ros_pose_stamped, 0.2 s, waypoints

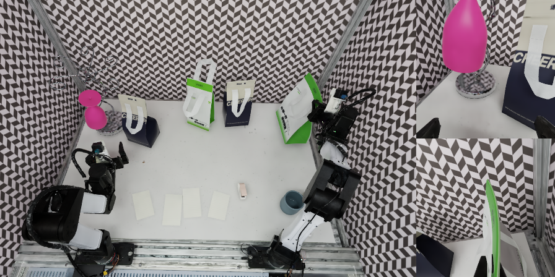R 529 -473 260, 98 11 -18, 5 -96 -29, 2. L 362 341 146, 97 23 -10, 24 -97 4, 94. Camera -130 -38 970, 55 -1 -83, 2 -100 3
right_pose: {position: {x: 0.5286, y: -0.4727, z: 0.2598}, orientation: {x: -0.766, y: 0.073, z: -0.625, w: 0.131}}
right_gripper: {position: 0.0018}
left_pose: {position: {x: 0.3615, y: 0.3410, z: 0.1457}, orientation: {x: -0.734, y: -0.102, z: -0.669, w: 0.066}}
left_gripper: {position: 0.0936}

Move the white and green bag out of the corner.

right_pose: {position: {x: 0.4947, y: -0.4725, z: 0.2577}, orientation: {x: -0.767, y: 0.074, z: -0.624, w: 0.130}}
right_gripper: {position: 0.0000}
